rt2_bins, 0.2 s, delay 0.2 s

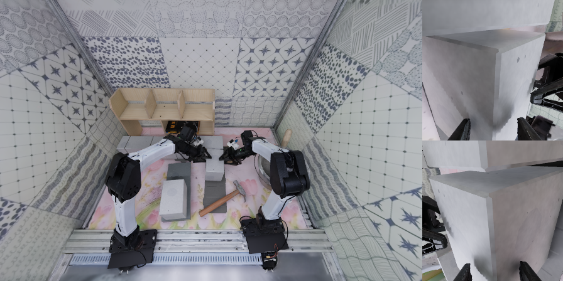R 323 -152 120, 5 80 -59, -11 -59 -80, 41. L 337 -60 130, -10 -73 -67, -6 -67 74, 40. Camera -75 -44 804, 63 -6 -78, -10 -100 0

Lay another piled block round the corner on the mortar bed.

0 126 130 130 127 125 127 139 129 129 127 128 126 130 128
